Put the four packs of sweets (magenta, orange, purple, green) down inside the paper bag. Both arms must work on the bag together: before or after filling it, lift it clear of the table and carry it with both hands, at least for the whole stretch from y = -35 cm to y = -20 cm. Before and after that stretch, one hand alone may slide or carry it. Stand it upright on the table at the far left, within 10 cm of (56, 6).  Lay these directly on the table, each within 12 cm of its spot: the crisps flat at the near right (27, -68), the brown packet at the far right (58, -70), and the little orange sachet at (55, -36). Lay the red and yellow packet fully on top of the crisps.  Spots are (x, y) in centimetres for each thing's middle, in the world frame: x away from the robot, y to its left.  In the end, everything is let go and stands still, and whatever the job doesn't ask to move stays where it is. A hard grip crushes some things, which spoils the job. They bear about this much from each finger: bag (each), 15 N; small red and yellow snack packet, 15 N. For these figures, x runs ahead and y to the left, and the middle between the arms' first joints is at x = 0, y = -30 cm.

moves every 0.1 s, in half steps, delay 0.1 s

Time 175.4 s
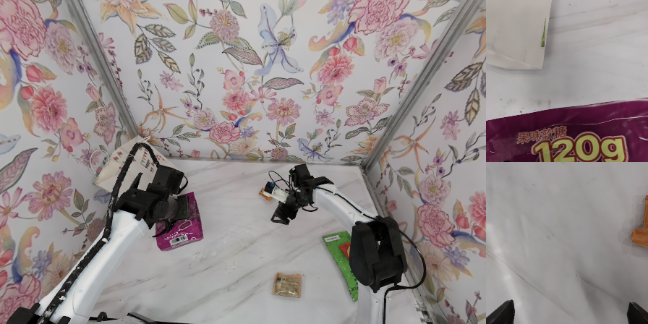C546 R533690359455588514544508590088 L447658344496588547599498513057

R505466436508484490500 L513578483482496503500
R508472430508484490500 L514584485482498503500
R513480410506484487500 L517604483478500502500
R508476430506486491500 L511590484478500504500
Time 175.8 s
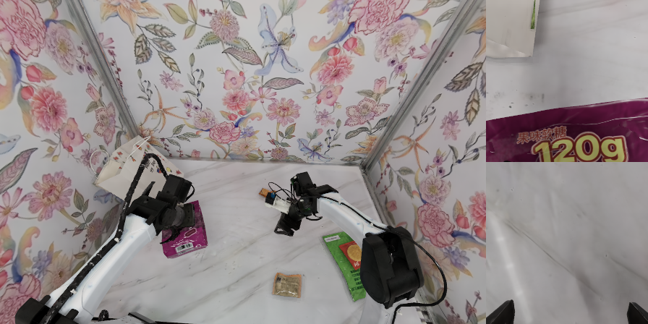C546 R535690348459590511539506592088 L449668342496590544599498513057

R507474434508486490500 L514592485480500502500
R510480429506486491500 L516592487482500501500
R514488410506484489500 L517608481480500502500
R510482431506486491500 L513592481480500503500
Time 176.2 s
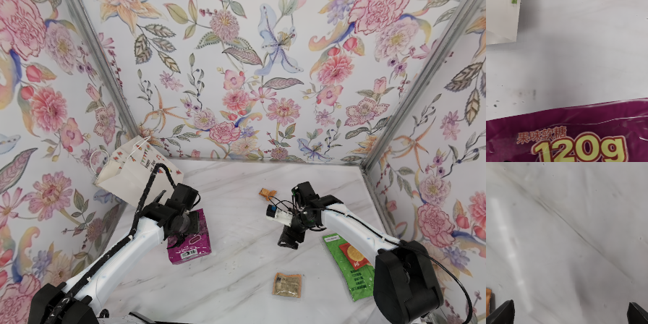C546 R536690336462592509534505594088 L452680341497592539599499512057

R510482431506486491500 L507580484484500503500
R511484427506486491500 L502568487488498502500
R516492408504486489500 L498574486488498502500
R512488429505488491500 L495566483486498502500
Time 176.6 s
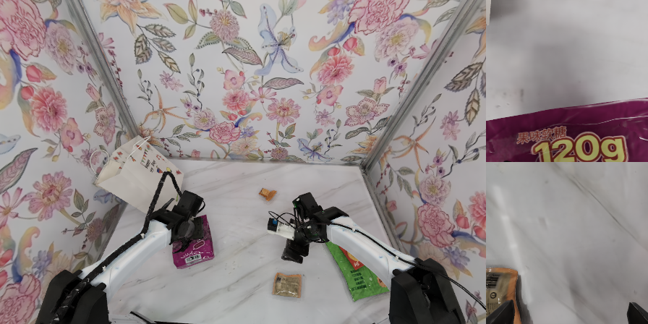C546 R537690325465593508529503596088 L453688341497592539599498511057

R514488432503488493500 L497560482487498504500
R516494428503488491500 L497550484489498504500
R518498416501488492500 L495552483487498504500
R515492424501488492500 L492552479485498505500
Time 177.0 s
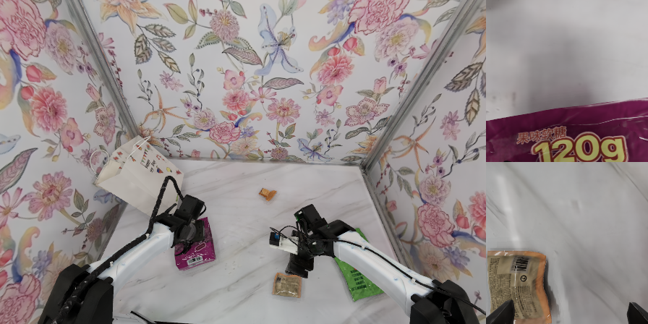C546 R539691315467594507524501597088 L454692342498592539599497512057

R515492438501492494500 L492546477485498505500
R515494449499494494500 L492540477485498505500
R516498451499494494500 L492538477485498505500
R513496457499494494500 L492538475483498505500
